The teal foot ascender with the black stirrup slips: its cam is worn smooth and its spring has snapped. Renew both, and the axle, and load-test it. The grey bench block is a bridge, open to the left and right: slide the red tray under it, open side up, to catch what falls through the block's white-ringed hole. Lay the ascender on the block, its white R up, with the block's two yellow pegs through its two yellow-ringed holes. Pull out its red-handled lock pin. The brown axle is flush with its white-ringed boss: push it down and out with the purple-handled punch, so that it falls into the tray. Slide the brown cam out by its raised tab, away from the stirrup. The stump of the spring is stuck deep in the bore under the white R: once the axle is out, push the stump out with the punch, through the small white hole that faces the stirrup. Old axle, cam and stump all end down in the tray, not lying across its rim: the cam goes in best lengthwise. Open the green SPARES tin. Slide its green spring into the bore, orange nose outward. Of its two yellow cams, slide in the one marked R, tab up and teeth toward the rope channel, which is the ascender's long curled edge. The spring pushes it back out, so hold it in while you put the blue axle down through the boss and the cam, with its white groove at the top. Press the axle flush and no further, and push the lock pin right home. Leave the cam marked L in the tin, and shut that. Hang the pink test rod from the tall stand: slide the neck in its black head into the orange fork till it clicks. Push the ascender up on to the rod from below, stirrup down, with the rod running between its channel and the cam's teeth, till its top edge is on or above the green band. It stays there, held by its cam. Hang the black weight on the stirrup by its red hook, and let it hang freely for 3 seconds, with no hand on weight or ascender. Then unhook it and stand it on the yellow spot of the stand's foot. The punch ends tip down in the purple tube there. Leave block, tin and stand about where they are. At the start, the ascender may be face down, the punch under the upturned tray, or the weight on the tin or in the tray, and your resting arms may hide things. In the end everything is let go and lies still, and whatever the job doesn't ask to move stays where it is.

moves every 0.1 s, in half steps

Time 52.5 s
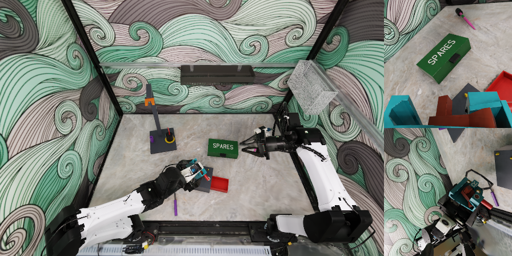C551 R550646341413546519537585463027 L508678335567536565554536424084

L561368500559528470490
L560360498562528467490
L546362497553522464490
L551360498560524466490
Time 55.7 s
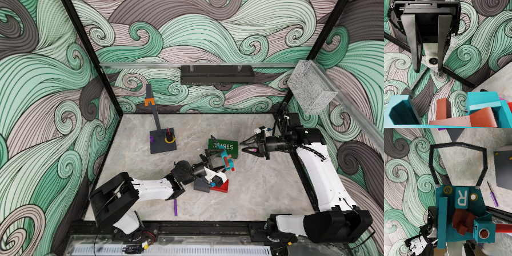C551 R550646341414547519538585463027 L537656335591484538532587461084

L493460498511500485490
L495462497510500484490
L495464497510500484490
L496470498508500488490
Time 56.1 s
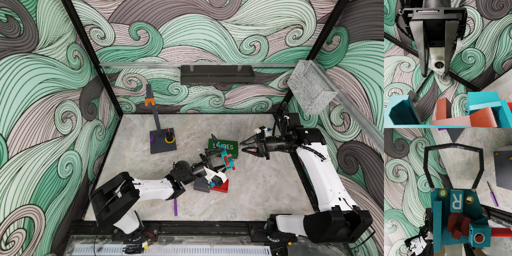C551 R550646341414547519538585463027 L536654335591479537535586463084

L494478500505498490490
L496486498503500495490
L499494498
hold
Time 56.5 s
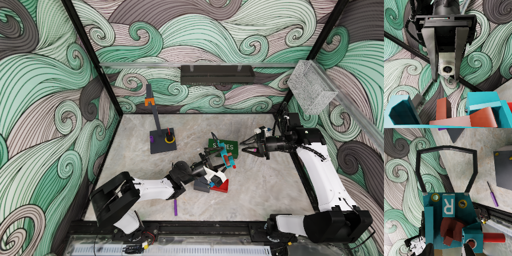C551 R550646341414547519538585463027 L536651334590475536538586466084

hold
L501504502
L501504502
L501504502
L500504500
L500504500
L500504500
L501504502
L500504500
R489506502 L500504500
R477512504
R463520506
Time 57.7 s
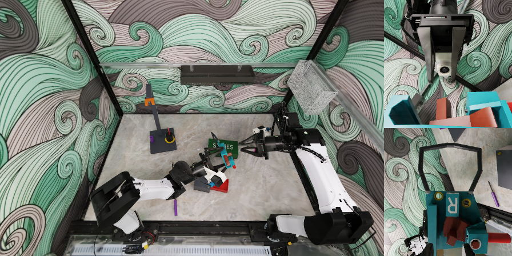C551 R548646340413546518538585464027 L536651334590476537537586465084

R461530510499500498500
R472530514
R477526520
R480524517
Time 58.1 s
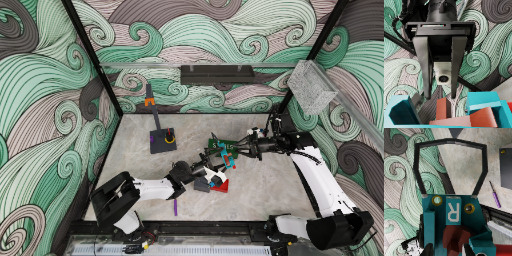C551 R543648341413547517539585464027 L536651335590476537537586465084

R478524514
R481522511
R485520513
R486518512
